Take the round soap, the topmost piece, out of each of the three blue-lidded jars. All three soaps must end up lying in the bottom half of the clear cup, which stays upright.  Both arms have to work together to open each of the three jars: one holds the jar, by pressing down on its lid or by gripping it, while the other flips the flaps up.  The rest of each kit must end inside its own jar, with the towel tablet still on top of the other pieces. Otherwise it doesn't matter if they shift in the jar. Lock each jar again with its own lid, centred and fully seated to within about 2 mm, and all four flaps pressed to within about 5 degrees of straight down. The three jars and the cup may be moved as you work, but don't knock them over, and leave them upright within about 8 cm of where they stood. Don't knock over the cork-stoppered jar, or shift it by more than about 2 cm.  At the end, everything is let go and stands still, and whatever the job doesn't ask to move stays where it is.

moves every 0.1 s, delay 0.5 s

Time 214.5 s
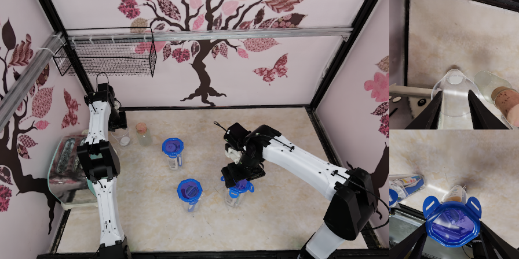C550 R531686344487599498592513537086 L407697419495596527598500520046

R502507499505501496490 L549460461501524504506
R504507503503502497504 L544467455500524503506
R504507504501502497514 L543473448499524501509
R504507503501502497507 L544474446500524500506
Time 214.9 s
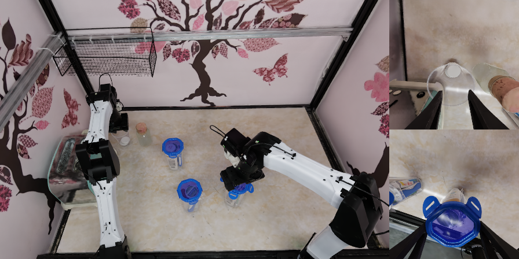C550 R530686343490599509592505539086 L413696413495598522599502512046

R504507501500502497506 L545473444501523499509
R505507501500502497500 L549474443502524497506
R506507500500502496500 L549476442502524496509
R506507500500502496500 L548479441502523496506
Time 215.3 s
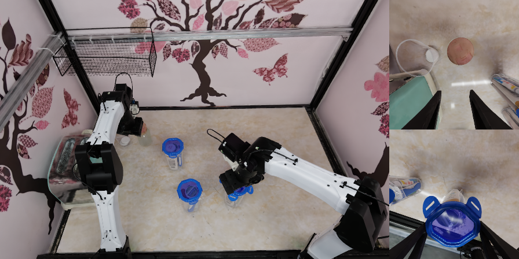C550 R530686342491599514592502540086 L430688399498598518599504487052

R506506499499501496500 L548481440502522496509
R507506499499501496500 L548483439502522495506
R507506499499501496500 L547484438503521495509
R507506499499500496500 L545485438503520495506
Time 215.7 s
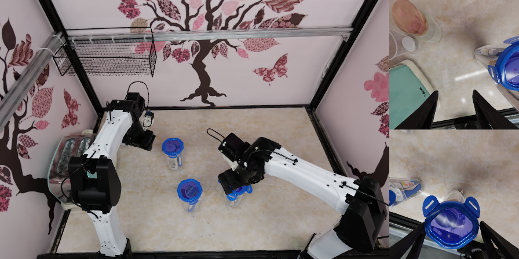C550 R529686343491598515592503540092 L444683380501599514593504464062

R504503499 L545486438504519495509
R495491503502500503500 L546488439504517495506
R493489503503499505500 L546490439504516495509
R494489503503500505500 L546492441504515495506
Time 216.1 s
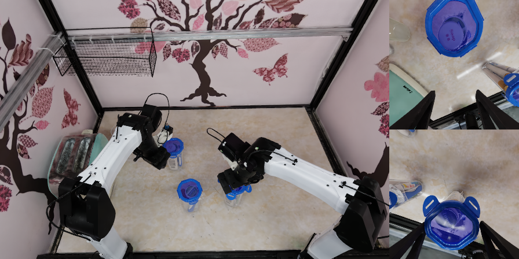C550 R529686343491598516592503539092 L460680360507599513582502442073

R494489503503500504500 L546493445504513495507
R494489503502500504500 L546493447504512495500
R495491502502500504500 L547494450503511495500
R497495501 L547495452502510495500
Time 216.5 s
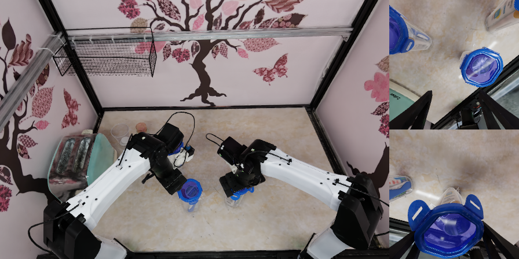C550 R532690342498599513592497539092 L476678340513598513564502423084

R498499499 L547496457501508496500
R498501499 L548496461501507496500
R498502499 L544494467501506496500
R499502499 L538493471501506496500
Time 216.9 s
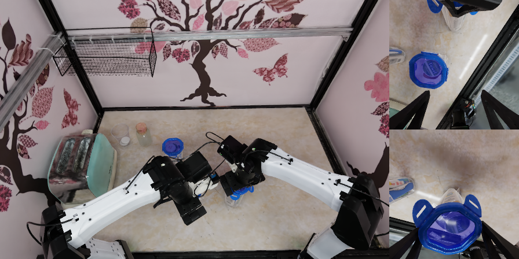C550 R531689343496599514592498539092 L493677319519598510545501411091

R499502500 L524492485501503496500
R499502500 L513491496502500496500
R500502500 L505490502502498496500
R500502499 L504490504502498496500
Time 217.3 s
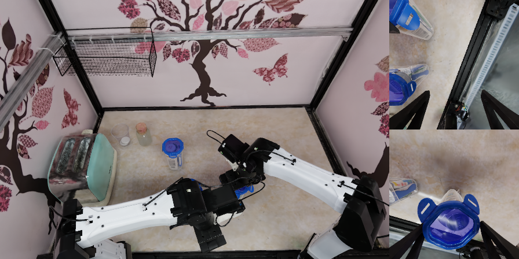C550 R531687343495599515592499539092 L507679302520598506531500405091

R501502499 L504490503502498496500
R501502499 L504490503502499496500
R501502499 L504490502501499497500
R501502499 L503492502
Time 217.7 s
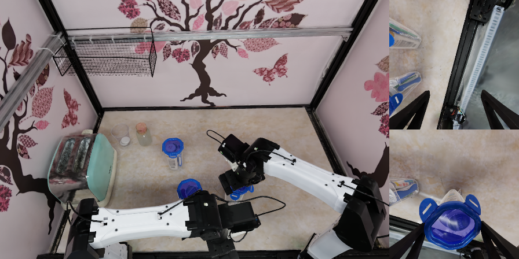C550 R531687343494599515592500539092 L513680295520598505525499403091

R501502500 L501495501
L498498500
L498499500
L498499500
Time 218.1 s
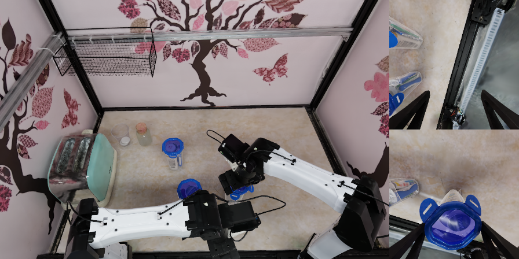C550 R531687343494599515592500539092 L514680296521598506526500403091

L498500500
L498499500
L498500500
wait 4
R500500500500500499487
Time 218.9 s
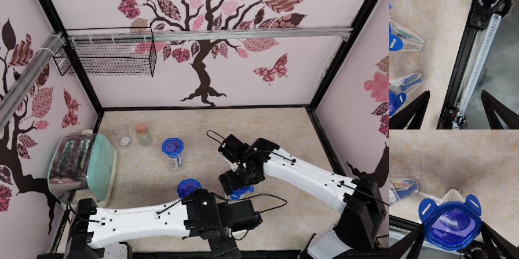C550 R531688343494599515592500539092 L515678296523597506526500404091

R500500500500500499487
R500500500500500499492
R501500500500500500493
R501500500500500500493
R501500500500500499493
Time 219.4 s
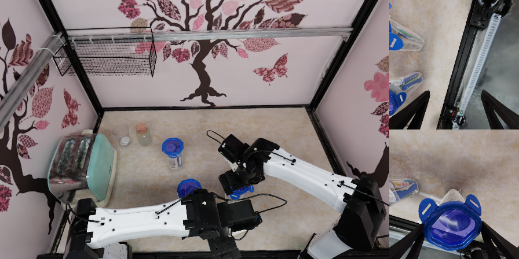C550 R531688343494599515592500539089 L515678296523597506526500404091

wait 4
R502496498499500499490
R504492497498500498490
R504488496
R504485495498501499504
R505484490495502499500
R505483487494504499490
R505483481490505500490
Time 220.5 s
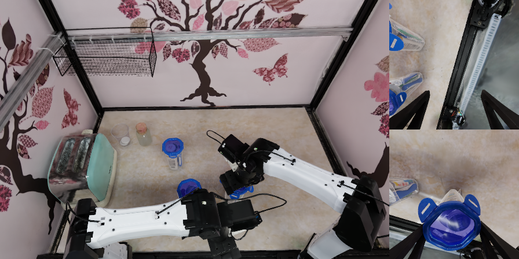C550 R531687343494599515592500539086 L515678296523597506527500404091

R505484475488507500490
R503485477488506501504
R500485480490505502500
R498489486493503502490
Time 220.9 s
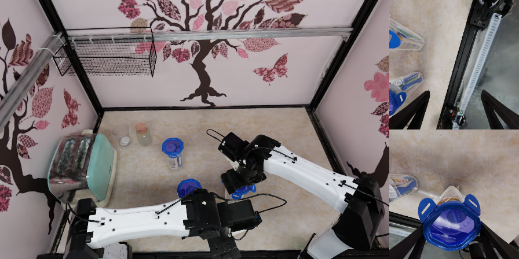C550 R532684341497599512593498538086 L515678296523597506527500404091

R498493490496502502490
R498496493497501502490
R497497494498500502504
R497496495
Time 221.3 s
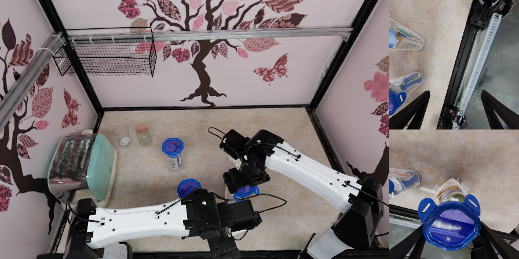C550 R533679337498600504595501532086 L515678296523597506527500404091

R497497496499500502490
R497497497
R498497498500500502504
R499497499
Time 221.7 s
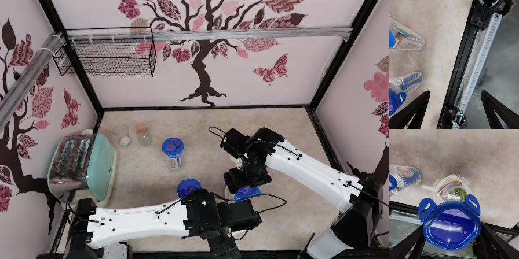C550 R534678335498600501595502530086 L515678296523597506527500404091

R499497500500500501490
R500497500
R500498500
R501499500501500500504
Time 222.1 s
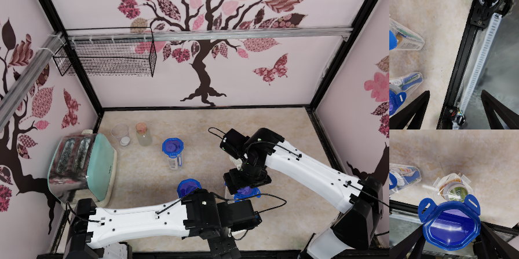C550 R533678335497600500595503530086 L515678296523597506527500404091

hold
R496504514502498502490
R491509528503496504490
R490512532502496504504
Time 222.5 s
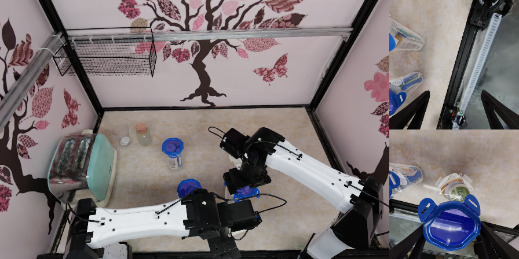C550 R533677334496600500595504530086 L515678296523597506527500404091

R490516532502497502500
R493516521501497501490
R495514512501497501490
R498512506
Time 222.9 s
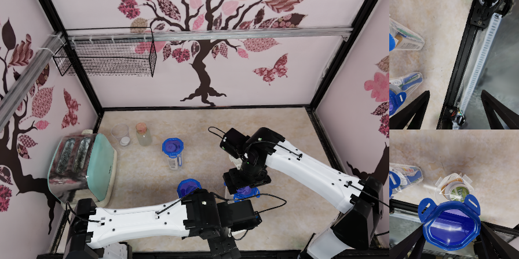C550 R533677335496600500595504530086 L515678296523597506527500404091

R501515503499498499504
R502513501
R502510502499499499490
R501508503
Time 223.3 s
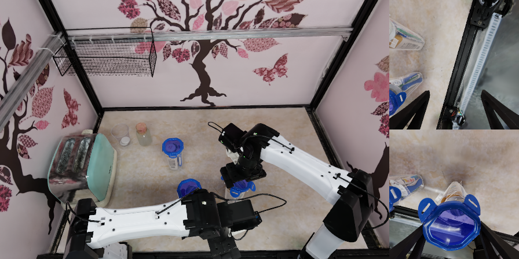C550 R531681342494600501595506531086 L515678296523597506527500404091

R501508502
R502508502499499499504
R501508502
R502507502499499499490
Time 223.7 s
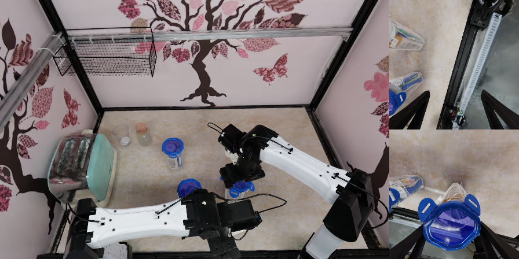C550 R530682342494600501595506532086 L515678296523597506527500404091

R501505502
R500504502
R500503501500499499504
hold
